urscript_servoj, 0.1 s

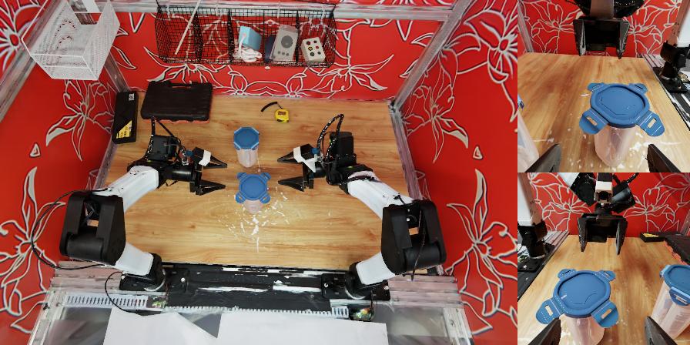R joints 14 90 50 0 -75 -40, 290 -71 189, -2 99 -17, 100 3 3, 70. L joints -7 89 47 -16 77 53, 278 109 167, 1 -98 -19, -100 -2 4, 69. Camera -112 -10 908, 48 1 -88, 4 -100 1
servoj([0.2480, 1.5716, 0.8682, -0.0020, -1.3022, -0.7040]) # right
rq_move(65) # right
servoj([-0.1304, 1.5480, 0.8245, -0.2730, 1.3454, 0.9308]) # left
rq_move(67) # left

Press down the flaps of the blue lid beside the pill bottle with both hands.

servoj([0.2896, 1.5036, 0.7770, 0.0819, -1.2660, -0.6070]) # right
rq_move(63) # right
servoj([-0.1841, 1.4339, 0.7382, -0.0521, 1.3054, 0.7240]) # left
rq_move(64) # left
